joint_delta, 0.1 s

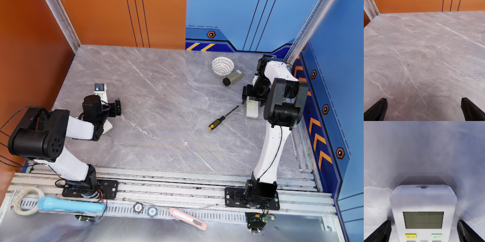R joints -6 133 106 -65 0 0, 439 -355 17, -1 0 -100, -12 -99 0, 81. L joints -2 90 20 44 -7 0, 375 314 62, 89 9 -44, 7 -100 -6, 92. Camera -162 -40 842, 50 2 -86, 6 -100 1

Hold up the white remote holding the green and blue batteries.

R501500502500502501496
